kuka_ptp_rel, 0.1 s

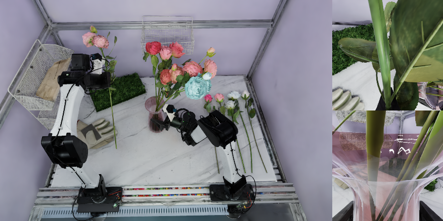R joints 33 124 47 80 -32 2, 370 42 129, 43 90 4, 90 -43 -1, 78. L joints 1 97 107 -59 23 -5, 436 245 312, 60 -38 -71, -17 -92 35, 1. Camera -194 -6 994, 56 0 -83, -2 -100 -1

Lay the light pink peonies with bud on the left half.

R: GRIP(70.0)
L: PTP_REL {A1 0.26, A2 1.28, A3 0.15, A4 -1.42, A5 -1.15, A6 0.85}
L: GRIP(0.0)
